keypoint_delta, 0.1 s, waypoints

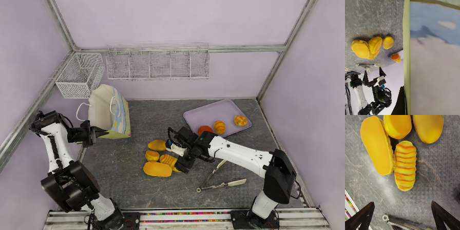R 47 764 352, -28 95 14, 44 -1 90, 93. L -301 627 420, 65 60 47, -25 -42 87, 2. Camera 881, 0 77 64, 100 0 0

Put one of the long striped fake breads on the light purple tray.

R483552515501501495506502503 L499500499502502498499498506
